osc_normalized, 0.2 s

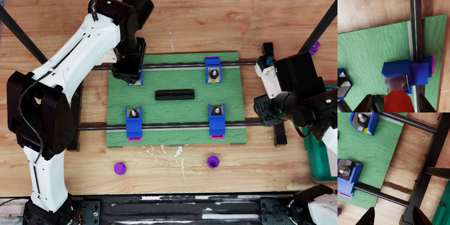R 248 -215 133, 36 13 -92, 34 -94 0, 50. L 366 117 94, -1 -1 -100, 99 -15 -1, 54. Camera -7 3 846, 32 3 -95, -1 -100 -3

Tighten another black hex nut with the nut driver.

[0.000, 0.000, 0.000, 0.000, 0.000, 0.000, -0.05, 0.002, 0.001, -0.002, 0.000, 0.000, 0.000, -0.17]
